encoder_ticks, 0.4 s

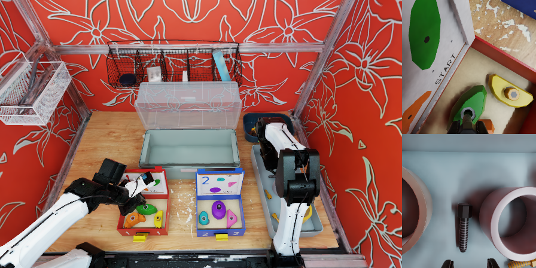R joints 2 116 92 -76 20 90, 349 -356 77, -15 -35 -93, -99 -2 16, 25. L joints -22 60 43 -48 19 32, 200 164 116, 24 -44 -86, -86 -51 2, 15. Camera -132 -56 877, 64 1 -76, 0 -100 -1
2073,3371,3100,1187,2276,3073,25,1794,2734,2541,1503,2262,2415,15

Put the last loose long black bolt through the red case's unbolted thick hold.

2064,3381,3018,1308,2280,3047,26,1796,2729,2539,1507,2270,2422,0
